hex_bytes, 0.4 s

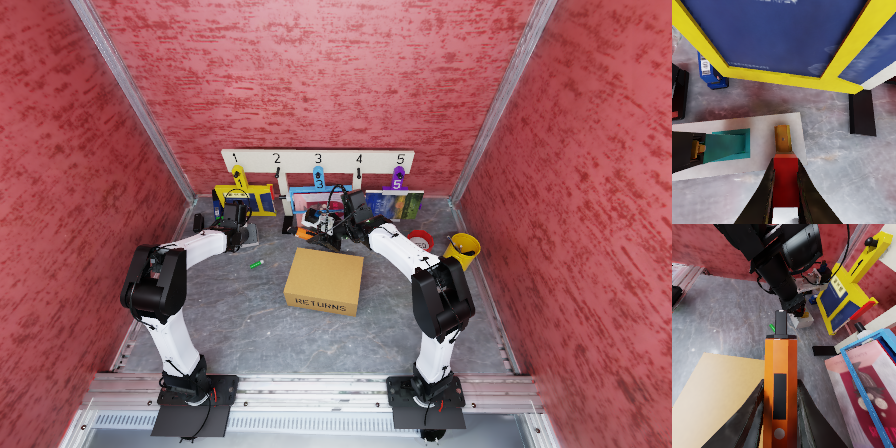R -71 677 504, -84 52 19, 11 -19 98, 28. L -322 804 611, -9 76 65, 99 0 13, 20. Camera 881, 0 77 63, 100 0 0

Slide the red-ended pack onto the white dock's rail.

800800800800800800FFF7EE7FE8508107A3807FFF
